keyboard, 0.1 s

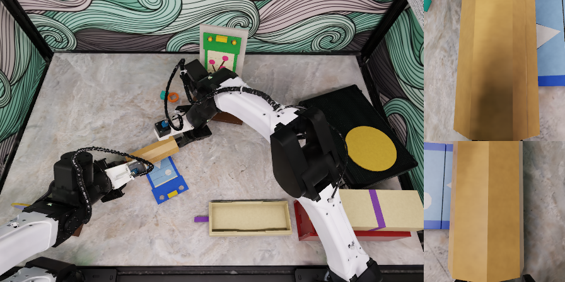R -86 659 358, -54 82 -17, -50 -15 85, 39. L -233 666 271, 24 67 70, 40 59 -70, 24. Camera 708, 1 88 47, 100 -1 0

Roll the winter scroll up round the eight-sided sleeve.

R> a1 x39 L> x24
